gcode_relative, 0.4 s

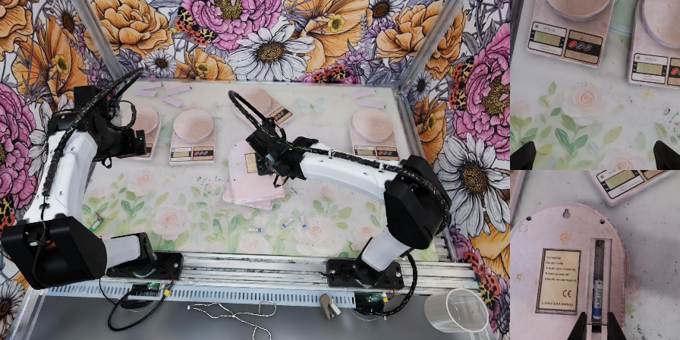R 293 -36 128, 56 13 -82, 24 -97 1, 17. L 266 362 194, 40 8 -91, 21 -98 0, 93. Camera -167 -12 842, 51 2 -86, 4 -100 0

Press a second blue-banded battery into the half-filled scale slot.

T1 G91 G1 X-43.4 Y8.3 Z14.1 A-0.7 B1.0 C14.6 S21.6
T2 G91 G1 X0.0 Y0.0 Z0.0 A0.0 B0.0 C0.0 S93.0
